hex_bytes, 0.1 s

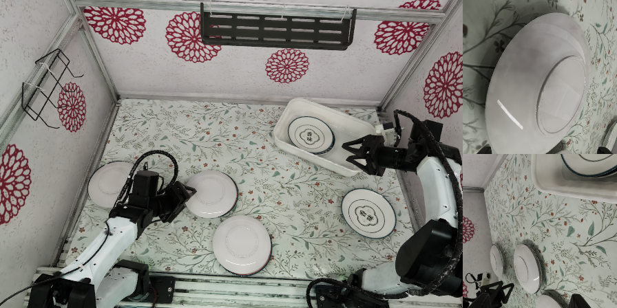R 356 670 457, -66 55 52, 52 83 -22, 51. L -127 817 374, 55 68 49, 55 -73 40, 68. Camera 900, 1 83 56, 100 -2 0

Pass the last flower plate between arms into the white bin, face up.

80080080080080080072D7A189D7E77DB7C5837525
